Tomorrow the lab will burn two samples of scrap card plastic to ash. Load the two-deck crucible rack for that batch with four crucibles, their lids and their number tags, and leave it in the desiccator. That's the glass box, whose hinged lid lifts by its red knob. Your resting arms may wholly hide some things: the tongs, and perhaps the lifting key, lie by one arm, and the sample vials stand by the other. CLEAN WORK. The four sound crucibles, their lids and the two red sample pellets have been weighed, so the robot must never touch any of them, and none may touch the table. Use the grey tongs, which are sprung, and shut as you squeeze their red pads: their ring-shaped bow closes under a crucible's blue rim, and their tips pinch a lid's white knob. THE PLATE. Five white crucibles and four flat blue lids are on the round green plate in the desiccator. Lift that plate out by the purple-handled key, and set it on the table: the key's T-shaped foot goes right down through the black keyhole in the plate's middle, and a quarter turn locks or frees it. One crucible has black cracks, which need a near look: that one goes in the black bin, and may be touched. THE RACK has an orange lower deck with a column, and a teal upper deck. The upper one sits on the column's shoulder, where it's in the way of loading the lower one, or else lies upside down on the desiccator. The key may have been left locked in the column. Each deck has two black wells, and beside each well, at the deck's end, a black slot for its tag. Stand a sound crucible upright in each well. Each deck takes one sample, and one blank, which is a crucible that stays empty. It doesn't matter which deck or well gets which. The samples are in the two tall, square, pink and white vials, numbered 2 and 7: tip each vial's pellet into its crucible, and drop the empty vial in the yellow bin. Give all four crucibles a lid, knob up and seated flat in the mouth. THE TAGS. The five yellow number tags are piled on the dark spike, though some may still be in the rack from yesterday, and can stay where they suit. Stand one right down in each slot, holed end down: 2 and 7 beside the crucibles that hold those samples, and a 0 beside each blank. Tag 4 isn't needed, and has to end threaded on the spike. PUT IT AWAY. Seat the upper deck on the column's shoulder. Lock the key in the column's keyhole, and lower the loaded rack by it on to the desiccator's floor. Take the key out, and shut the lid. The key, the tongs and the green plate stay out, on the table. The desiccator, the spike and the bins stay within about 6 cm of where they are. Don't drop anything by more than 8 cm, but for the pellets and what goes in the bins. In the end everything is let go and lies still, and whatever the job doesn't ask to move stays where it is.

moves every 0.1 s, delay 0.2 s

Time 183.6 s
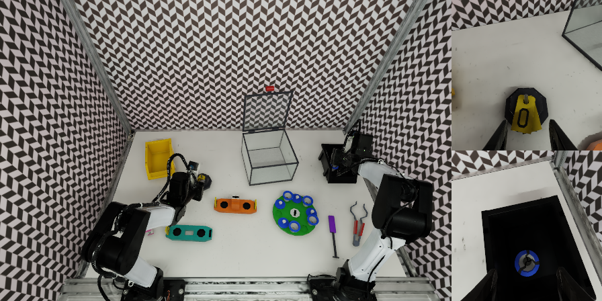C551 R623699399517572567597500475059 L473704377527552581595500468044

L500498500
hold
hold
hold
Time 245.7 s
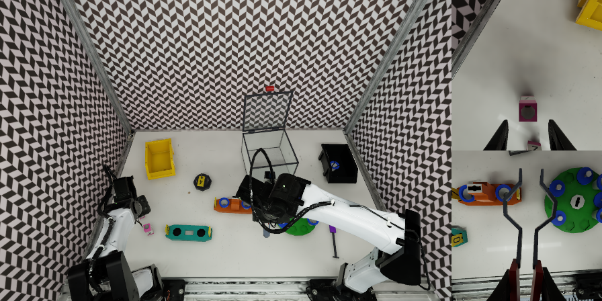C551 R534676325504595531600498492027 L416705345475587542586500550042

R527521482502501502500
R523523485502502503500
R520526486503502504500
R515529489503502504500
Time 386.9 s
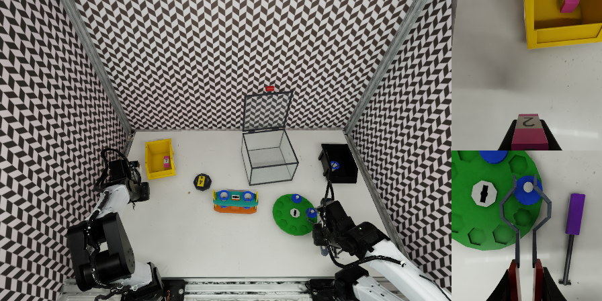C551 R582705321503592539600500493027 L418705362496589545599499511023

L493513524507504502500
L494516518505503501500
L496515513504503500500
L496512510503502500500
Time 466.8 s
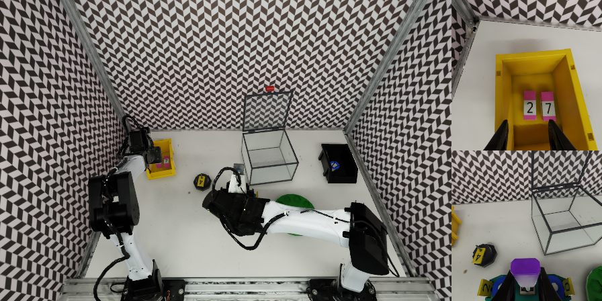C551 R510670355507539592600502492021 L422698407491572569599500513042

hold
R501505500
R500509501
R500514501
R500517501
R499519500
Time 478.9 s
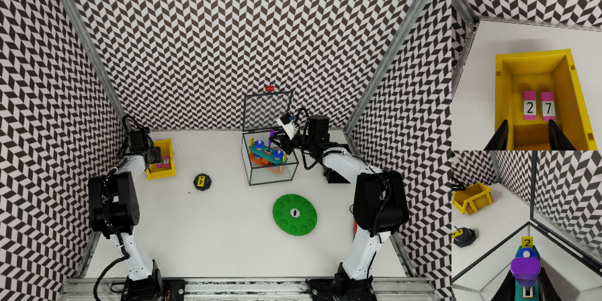C551 R546673406427538557561500579021 L422698407491572569599500513042

R499518504
R499515504
R499514504
R499514504
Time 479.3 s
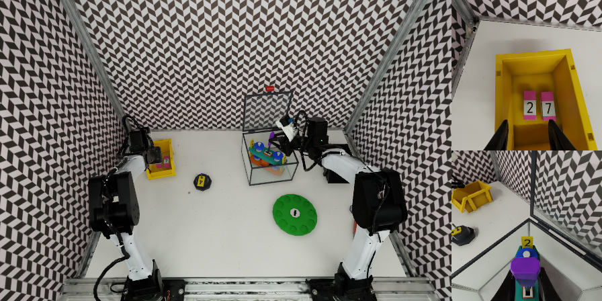C551 R546675406427538556561501579021 L422698407491572569599500513042

R499515504
R499514503
R500510501
R500507500
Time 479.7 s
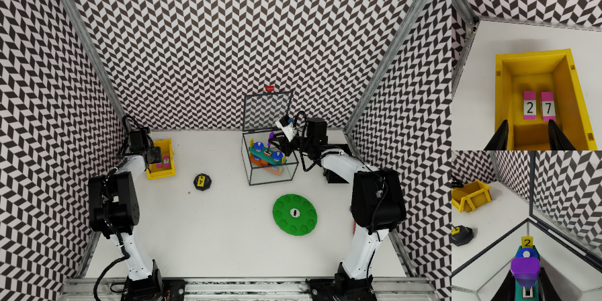C551 R546676407427538557561501579021 L422698407491572569599500513042

R500507499
R500507499
R500506499
R500506498
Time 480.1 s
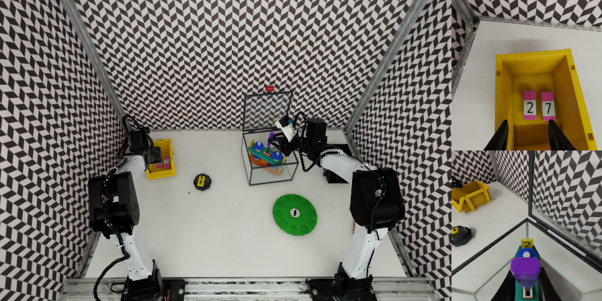C551 R546677407427537557561500579021 L422698407491572569599500513042

R500506498
R500506498
R501506499
R501506499
R501506499
R501506499
R501505499
R501505499
R501505499
R501505499
R501504499
R501503499
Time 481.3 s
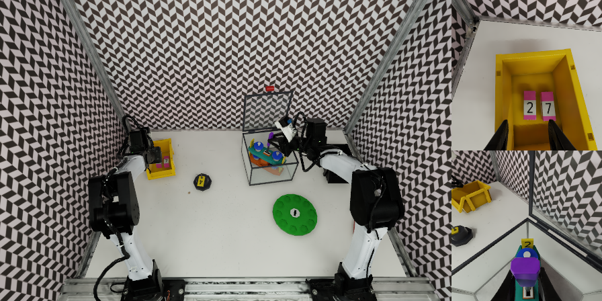C551 R546677407426537556561501579021 L422698407491572569599500513042

R500503499
R501503499
R499501499499509499490
R498500500498517500490
R500498501499524500490
R500497501499529500490
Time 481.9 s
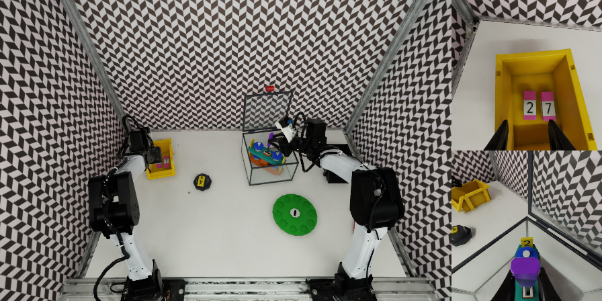C551 R546678407428537558563501578021 L422698407491572569599500513042

R502498502499531500490
R503498502499532501490
R504498502499532502490
R505498501499532502490
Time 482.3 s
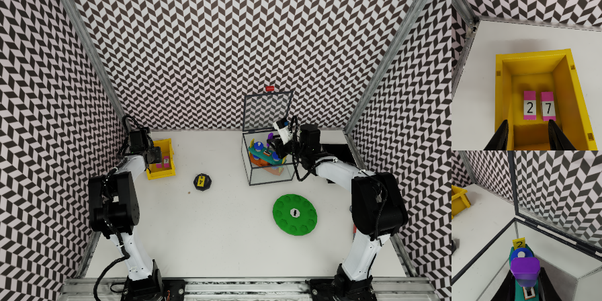C551 R546678408444539573579500561021 L422698407491572569599500513042

R505498501500532502490
R506498500500532502490
R507498499500532502490
R507498498500532502490
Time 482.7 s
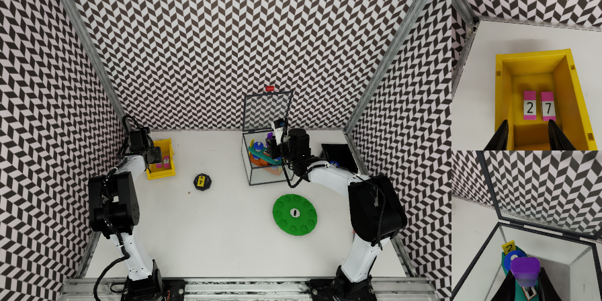C551 R545678408467539586593499536021 L422698407491572569599500513042

R507498499501533503490
R507497500501533502490
R507498501501533502490
R508497500501533502490
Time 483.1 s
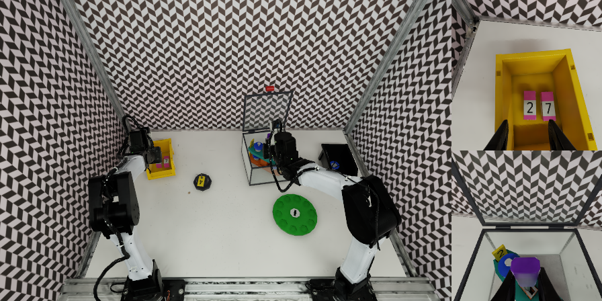C551 R545678408492539592600499509021 L422698407491572569599500513042

R507497499501532502490
R507498498502532502490
R508498498502532502490
R508498497503533502490
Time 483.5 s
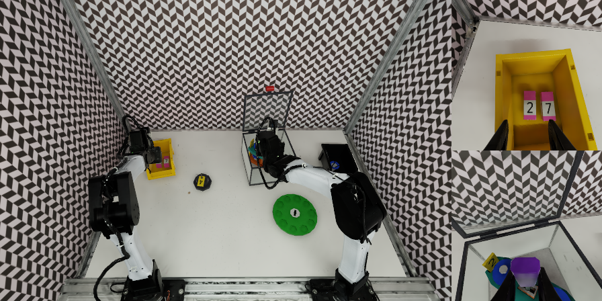C551 R546678409518540590598499481021 L422698407491572569599500513042

R508497496503533502490
R508497494503533502490
R508498493503524501490
R508498491503516500490
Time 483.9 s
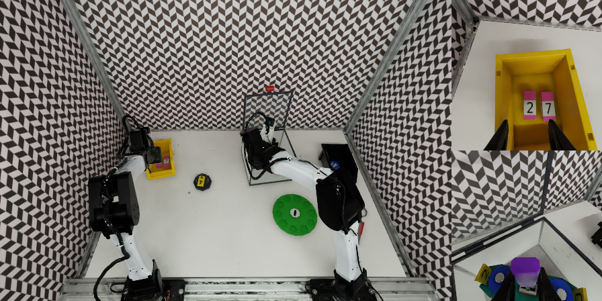C551 R546678410542541581589499454021 L422698407491572569599500513042

R508498490503509500490
R505497492502505498490
R504497493501504496490
R504497494501504496490
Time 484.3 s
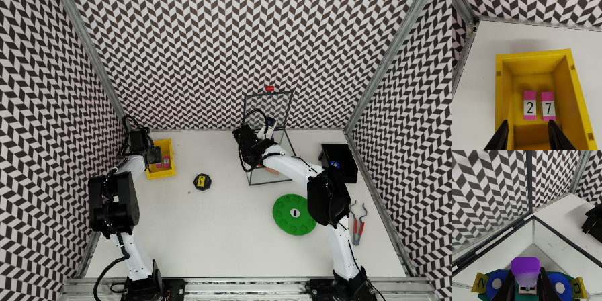C551 R546678410552541575582503442021 L422698407491572569599500513042

R504497495501503496490
R504497497501502497490
R503497499501501497490
R503498500
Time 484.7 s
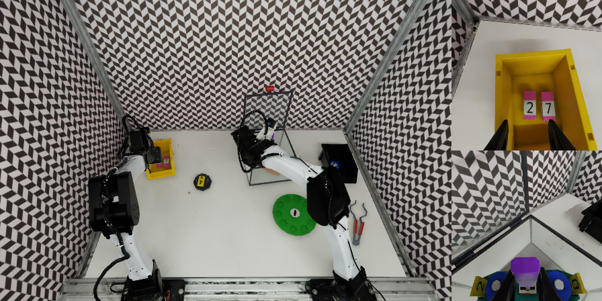C551 R547678408554540574580503441021 L422698407491572569599500513042

R503497500
R502498500
R502498500
R502499501
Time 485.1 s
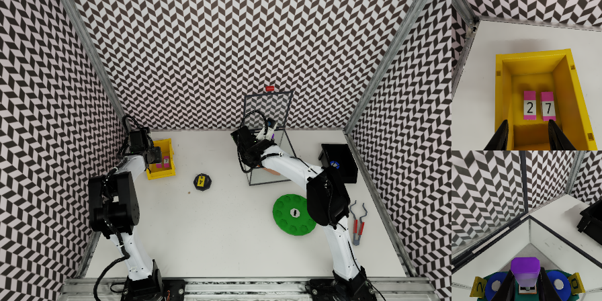C551 R547678408554539574580502440021 L422698407491572569599500513042

hold
hold
hold
hold
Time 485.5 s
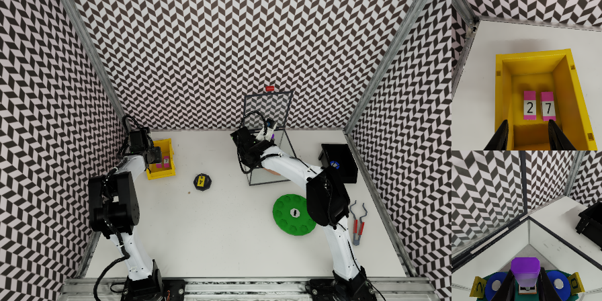C551 R547678408555538574580501440021 L422698407491572569599500513042

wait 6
R499498500
R501498500
R503497501500498501490
R502496501
R502495500
R501494501
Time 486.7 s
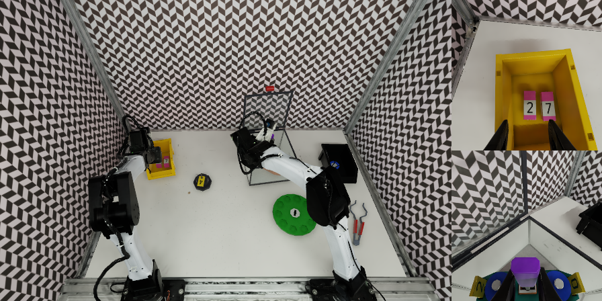C551 R547678408555537575581500441021 L422698407491572569599500513042

R502494500
R501493500
R502492500
R502491501
R503491503
R503490503
R503490503
R502489501
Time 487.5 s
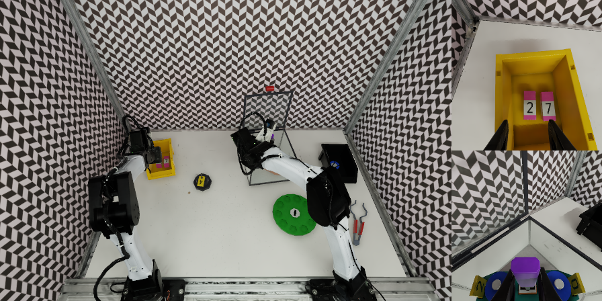C551 R547678408555537575581500441021 L422698407491572569599500513042

R501489500
R500488499
R500488499
R501487500
R502486502
R502486502
R502486502
R502487502
R502487502
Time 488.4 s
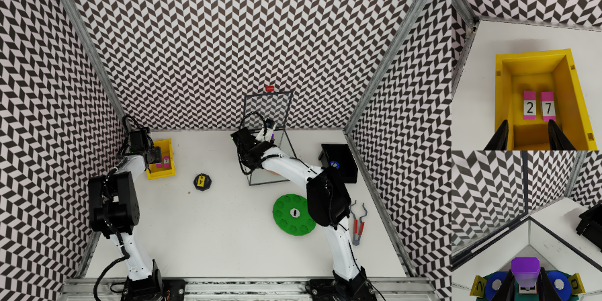C551 R547678408555537575581499441021 L422698407491572569599500513042

R501488501
R501489501
R500491500
R500492500
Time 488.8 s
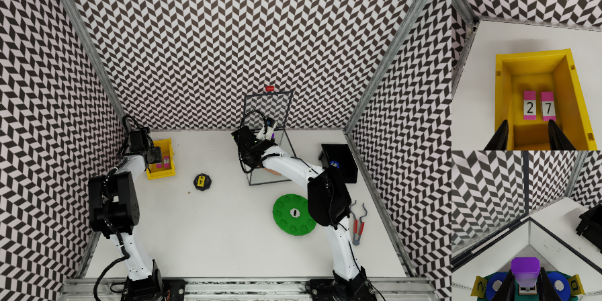C551 R547677408554539575581499442021 L422698407491572569599500513042

R499495500
hold
hold
hold
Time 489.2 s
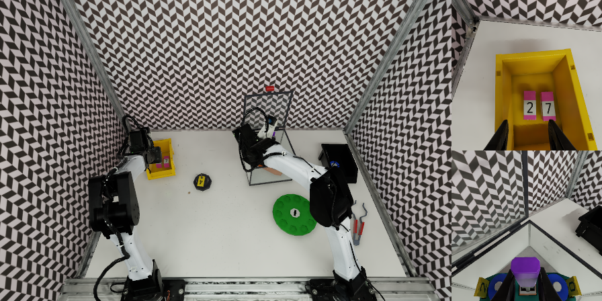C551 R547674408553539575582500442021 L422698407491572569599500513042

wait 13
R500496501
R500490500
R500484500
R500481499
R500481499
R501482498
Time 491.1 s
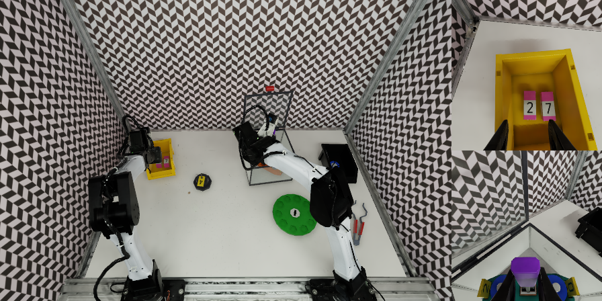C551 R547671408553538575581501442021 L422698407491572569599500513042

R501474498
R502470497497500498490
R504461493492499499490
R507462490486498499490
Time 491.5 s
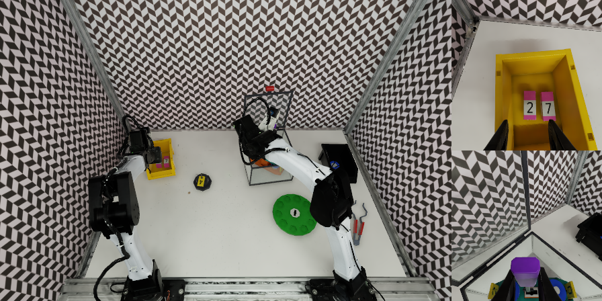C551 R547662409553537577581505442021 L422698407491572569599500513042

R514483480476495500490
R521510470467492500490
R529535461460490499490
R529543458458490500490
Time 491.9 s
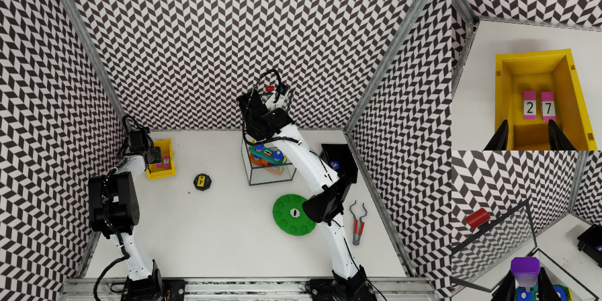C551 R548638408549538578581514443021 L422698407491572569599500513042

R519540464465491501490
R518527460471491505490
R520518456474491508490
R519513458478492508490
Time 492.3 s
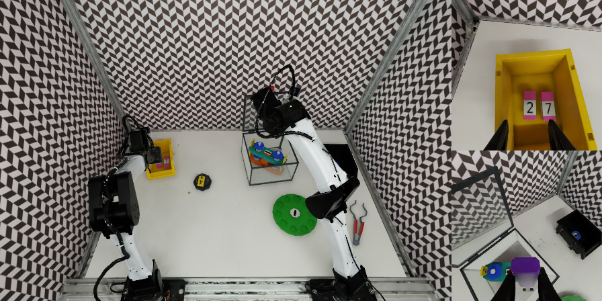C551 R558646400546561565583497445021 L422698407491572569599500513042

R520512461479492509490
R520521461477491508490
R517527462476491507490
R518529461476490508490
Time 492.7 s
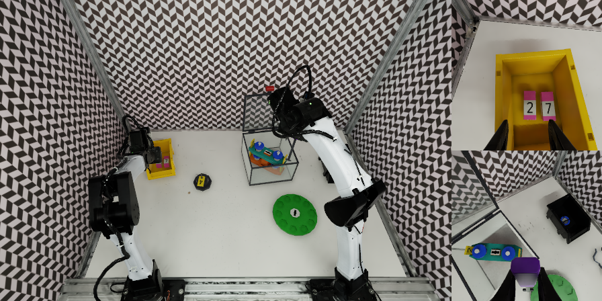C551 R566647389538573556585495448021 L422698407491572569599500513042

R517528459477490509490
R517527459477490509490
R516526460478490509490
R515528460478490510490
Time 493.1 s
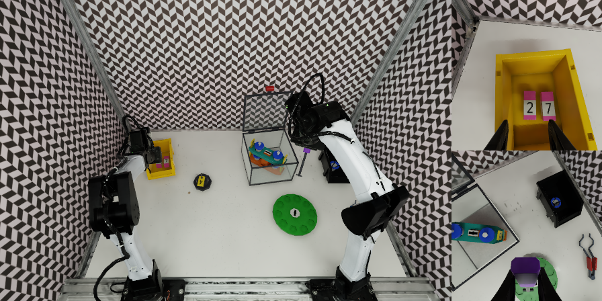C551 R574654379532585542587491452021 L422698407491572569599500513042

R515532457477490510490
R515533457477490510490
R514533457478489510490
R513533458478489511490
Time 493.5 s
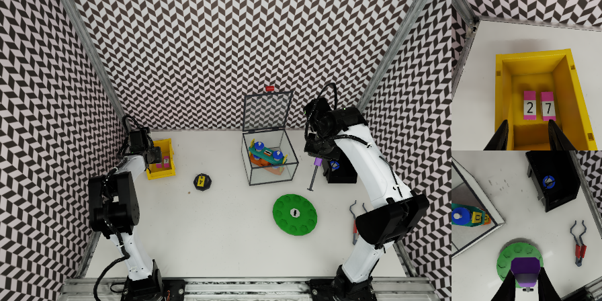C551 R583660370525593529589489457021 L422698407491572569599500513042

R505525467483490510490
R504525469484491510490
R505529466483491510490
R510534461480491511490
